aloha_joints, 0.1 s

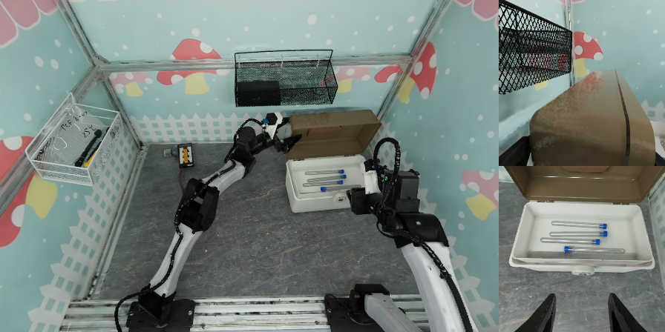R joints -1 51 58 -48 -5 -4, 275 -299 266, 75 6 -65, 7 -100 0, 45. L joints -31 149 126 41 39 -8, 544 -135 281, 33 -92 23, -94 -35 -6, 90. Camera -108 29 884, 62 0 -78, -1 -100 -1
[-0.537, 2.596, 2.191, 0.717, 0.677, -0.138, 0.99, -0.012, 0.893, 1.015, -0.832, -0.084, -0.068, 0.49]

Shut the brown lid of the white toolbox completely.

[-0.549, 2.675, 2.299, 0.658, 0.660, -0.123, 1.00, -0.012, 0.893, 1.015, -0.832, -0.084, -0.068, 0.50]
